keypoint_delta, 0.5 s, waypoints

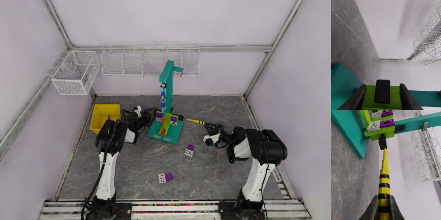R 251 779 521, -72 8 69, 7 -98 18, 17. L -61 788 628, 68 4 73, 4 -100 2, 51. Camera 877, 1 77 63, 100 -1 0

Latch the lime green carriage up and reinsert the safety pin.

R500500500501487502499513498 L500500501498540499500460501
